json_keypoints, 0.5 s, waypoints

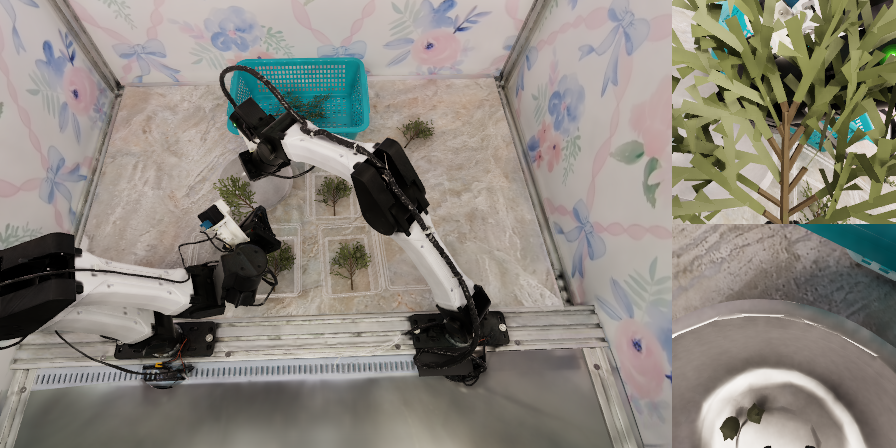R 391 131 62, 31 37 -88, 51 -84 -17, 13. L 223 103 145, 98 -11 -16, 2 -78 63, 7. Camera -169 -39 838, 46 -2 -89, -4 -100 0
{"right": {"points": [353.9, 86.6, 167.4, 382.6, 144.6, 65.0, 399.6, 116.9, 59.4]}, "left": {"points": [105.0, 115.7, 164.2, 223.0, 92.6, 153.1, 222.4, 113.5, 136.3]}}

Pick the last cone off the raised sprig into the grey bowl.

{"right": {"points": [357.2, 99.6, 148.1, 389.8, 153.9, 45.7, 401.0, 137.5, 42.6]}, "left": {"points": [105.0, 115.7, 164.2, 222.9, 95.3, 151.0, 222.5, 110.8, 138.4]}}
